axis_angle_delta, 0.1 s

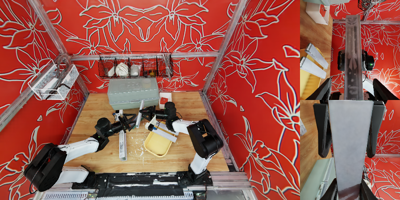R 327 -5 228, 17 99 -1, 2 0 100, 32. L 285 35 226, 47 -88 -3, 3 -1 100, 66. Camera -134 -63 859, 67 0 -74, -3 -100 -3

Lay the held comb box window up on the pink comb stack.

right position: 0.0 0.0 0.0; rotation: 0.27 0.73 -0.62 0.1; gripper: 2.5
left position: 0.0 -1.4 0.1; rotation: -0.24 -0.24 -0.94 1.7; gripper: 6.6
